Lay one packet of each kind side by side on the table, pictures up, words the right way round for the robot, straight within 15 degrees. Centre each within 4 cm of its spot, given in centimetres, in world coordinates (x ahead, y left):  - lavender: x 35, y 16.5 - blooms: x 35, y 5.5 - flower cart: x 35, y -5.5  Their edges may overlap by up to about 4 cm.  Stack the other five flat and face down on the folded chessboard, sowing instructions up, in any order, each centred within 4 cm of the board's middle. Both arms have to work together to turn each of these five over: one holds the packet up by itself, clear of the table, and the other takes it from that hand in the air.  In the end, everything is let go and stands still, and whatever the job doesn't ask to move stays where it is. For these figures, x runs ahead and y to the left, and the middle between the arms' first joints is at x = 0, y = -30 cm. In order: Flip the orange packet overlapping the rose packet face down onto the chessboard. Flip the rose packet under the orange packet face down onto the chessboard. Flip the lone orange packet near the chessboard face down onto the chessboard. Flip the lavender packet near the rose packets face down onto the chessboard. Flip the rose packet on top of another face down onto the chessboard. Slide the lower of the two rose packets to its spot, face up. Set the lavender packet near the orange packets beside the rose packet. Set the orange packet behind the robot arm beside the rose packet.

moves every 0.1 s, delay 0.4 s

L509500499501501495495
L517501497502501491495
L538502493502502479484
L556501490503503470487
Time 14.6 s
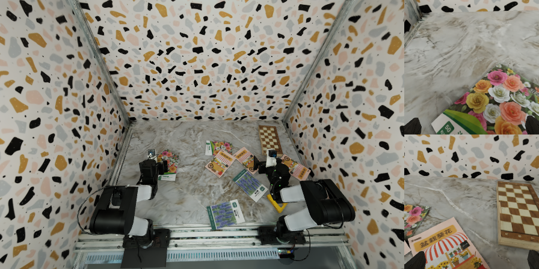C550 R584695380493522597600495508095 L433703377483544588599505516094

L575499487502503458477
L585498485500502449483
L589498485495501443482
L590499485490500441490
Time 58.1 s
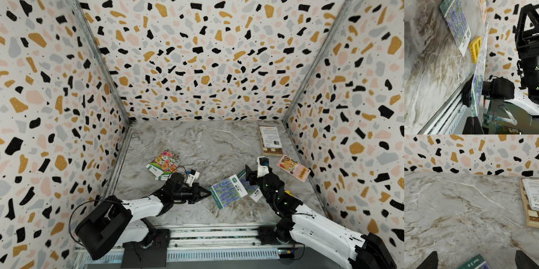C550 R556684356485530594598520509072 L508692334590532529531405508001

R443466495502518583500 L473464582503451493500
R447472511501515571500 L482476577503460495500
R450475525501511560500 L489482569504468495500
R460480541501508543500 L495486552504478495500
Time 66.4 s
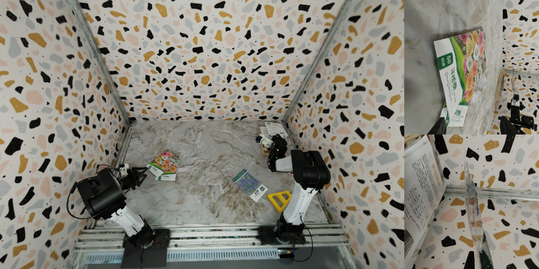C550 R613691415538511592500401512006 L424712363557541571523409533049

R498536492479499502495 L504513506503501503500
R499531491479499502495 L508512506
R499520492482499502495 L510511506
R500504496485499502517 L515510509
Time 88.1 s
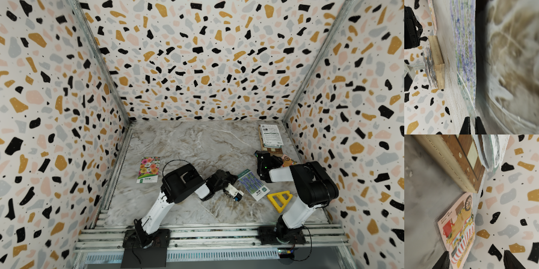C550 R610707378572540557531409526051 L551720361579539547467592480002

R501501498 L467463486499495501500
R500501498 L453459488499487501500
R500501498 L443459493499479500500
R500501498 L428474498498467501500
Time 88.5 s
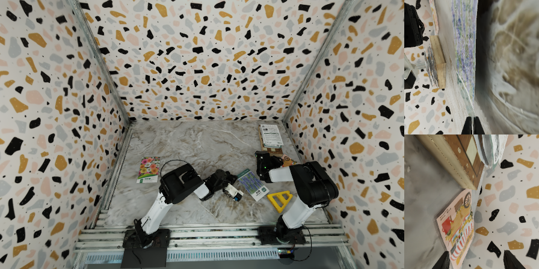C550 R610707378573540556530408526051 L549717359579539547467592479002

L418487502497459502500
L410498504497452502500
L403502507497448502500
L400501508498446501500
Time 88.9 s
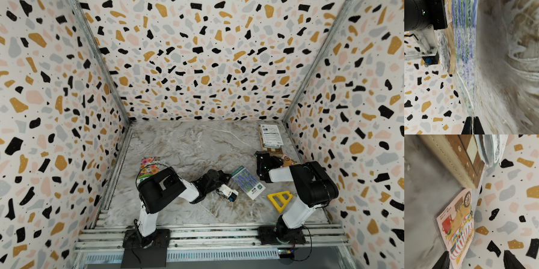C550 R610707377573540555530408526051 L534701355572536559472593477002

L398499507499445500500
L396499505500445501500
L394501501500446502500
L392503498500446503500
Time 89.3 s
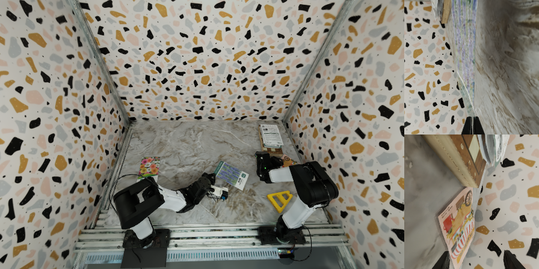C550 R610708377573540555530408527051 L510700356541539583483592465001

L389504496499446504500
L390502494500446504500
L394496492501446504500
L396493490503447504500
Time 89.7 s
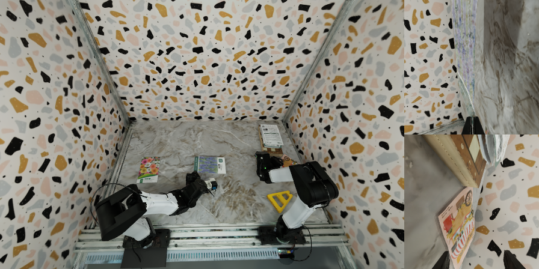C550 R610708377573540555530408527051 L484698358498539592504592461001

L397495487502448505500
L396503484500449507500
L400506483499450507500
L412509484500455507500
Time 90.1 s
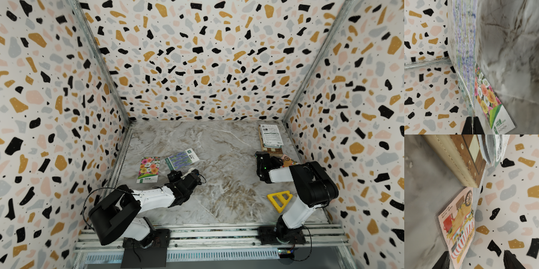C550 R610708377573540555530408526051 L450699359446541574527591469001

L424510486500460506500
L446506487501471506500
L461502488500480506500
L479496489500489507500
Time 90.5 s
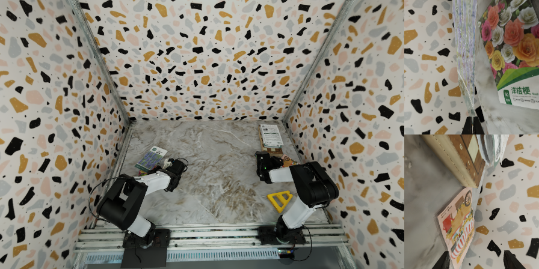C550 R610707377573540555530408526051 L422703357418542539538591483001

L488493490499495507500
L493491490498497507500
L493490490497498507500
L493490490497498507500
